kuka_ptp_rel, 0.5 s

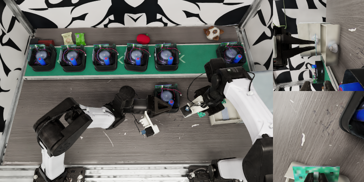R joints 6 86 65 -71 -8 -109, 241 -256 119, -5 14 -99, 91 41 1, 5. L joints -46 117 50 55 44 98, 245 -127 120, -3 -99 -16, 0 16 -99, 17. Camera -17 -20 881, 41 2 -91, -1 -100 -2

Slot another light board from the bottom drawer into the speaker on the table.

R: PTP_REL {A1 7.08, A2 0.51, A3 3.55, A4 -1.94, A5 -1.72, A6 1.45}
R: GRIP(0.9)
L: GRIP(17.3)
